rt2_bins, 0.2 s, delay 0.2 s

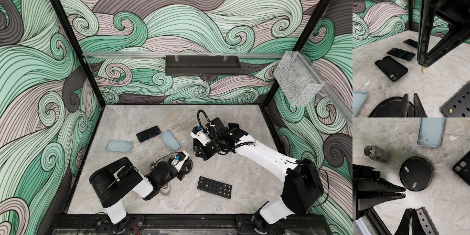R 268 -42 158, 12 53 -84, 64 -69 -34, 4. L 257 2 115, 63 -74 -21, -76 -65 -1, 9. Camera -135 62 908, 64 0 -77, 0 -100 0

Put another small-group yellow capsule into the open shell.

0 128 130 125 129 129 130 248 128 128 128 128 128 128 235
